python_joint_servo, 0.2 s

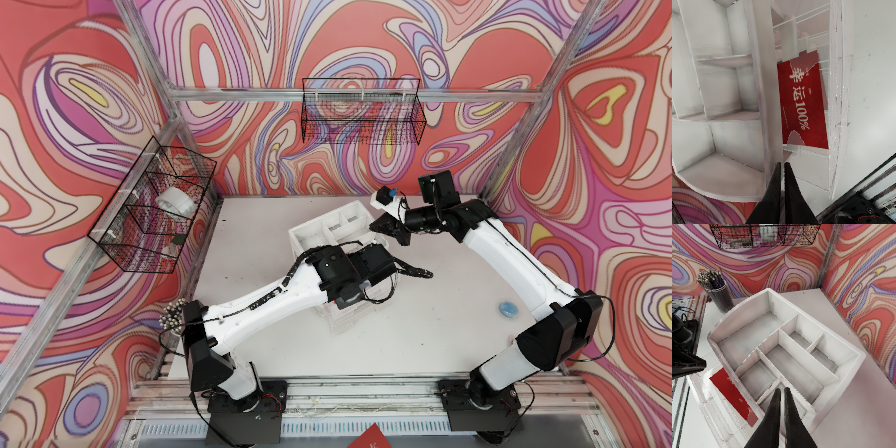R joints 25 92 92 -45 -39 -34, 333 -28 307, 23 82 -52, 97 -25 3, 6. L joints -64 90 92 -78 -29 9, 217 58 241, 52 3 -85, -78 -38 -49, 3. Camera -123 75 879, 63 -1 -77, -1 -100 0
right.servo_j([0.445, 1.599, 1.608, -0.779, -0.688, -0.601])
right.gripper.move(0.006)
left.servo_j([-1.112, 1.567, 1.613, -1.360, -0.506, 0.152])
left.gripper.move(0.003)

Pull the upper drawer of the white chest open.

right.servo_j([0.464, 1.822, 1.875, -0.994, -0.769, -0.727])
right.gripper.move(0.005)
left.servo_j([-1.125, 1.604, 1.585, -1.199, -0.516, 0.132])
left.gripper.move(0.002)
